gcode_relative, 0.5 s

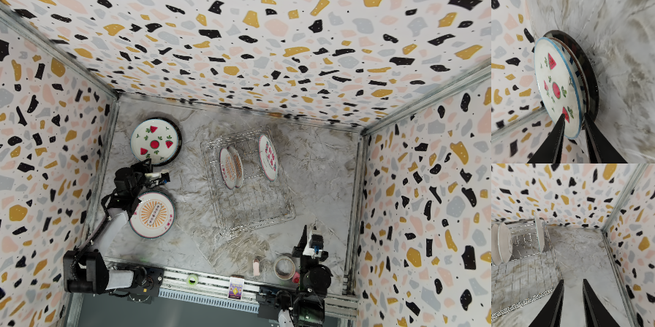R 318 -315 268, 88 -2 -47, 1 -100 7, 25. L 467 341 62, 74 0 -68, -67 -6 -74, 27. Camera 399 -89 1119, 12 2 -99, 16 -99 0

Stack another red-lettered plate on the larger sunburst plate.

T1 G91 G1 X90.3 Y99.6 Z-42.9 A-4.1 B8.6 C0.1 S21.6
T2 G91 G1 X-36.7 Y8.9 Z56.0 A0.7 B-4.0 C0.8 S36.8
